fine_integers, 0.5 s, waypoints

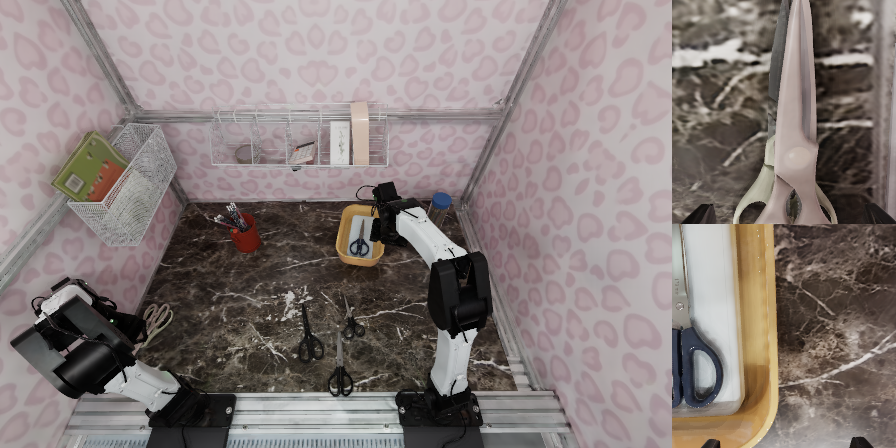R 443 -216 140, 37 -7 -93, -22 -97 -1, 56. L 172 514 66, 4 -1 -100, 18 98 -1, 67. Camera -113 -59 885, 64 1 -77, 0 -100 -1
44326,-21569,13979,30341,-3464,5924,5585,17201,51438,6588,2819,30910,-180,6731

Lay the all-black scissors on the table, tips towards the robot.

44321,-21568,13975,30341,-3467,5922,5693,13912,35868,9011,12130,28905,-38,6850
